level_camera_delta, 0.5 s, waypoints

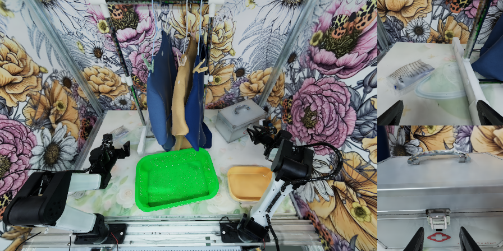R 374 688 559, -44 16 88, 90 4 44, 45. L -373 687 458, 2 27 96, 100 -3 -1, 93. Camera 795, 0 76 65, 100 0 0

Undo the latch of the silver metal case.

R495498507501500499488 L500500500
